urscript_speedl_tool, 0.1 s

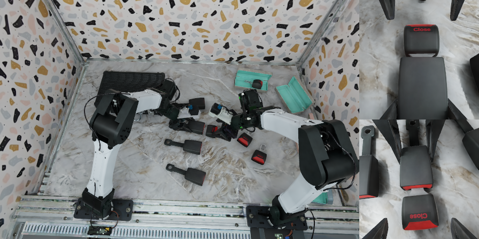R 157 772 414, -63 75 19, 35 6 94, 69. L 54 806 442, 75 62 -21, -25 -2 -97, 48. Camera 823, 0 86 51, 100 0 0

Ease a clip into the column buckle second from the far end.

speedl(in_tool([0.012, -0.002, 0.000, 0.01, 0.00, 0.73]), a=5) # right
rq_move(173) # right
speedl(in_tool([0.000, 0.000, 0.000, 0.00, 0.00, 0.00]), a=5) # left
rq_move(242) # left
